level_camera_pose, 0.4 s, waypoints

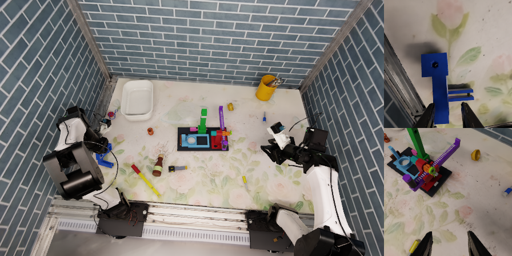R 323 727 352, -45 67 59, 79 1 61, 43. L -385 826 370, 3 100 4, 95 -2 -32, 34. Camera 911, 2 86 51, 100 -2 0
R581682338455567559579501561043 L404707343503600504595498468034

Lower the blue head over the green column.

R581682338455567558579501561043 L401706343500600503596501472035
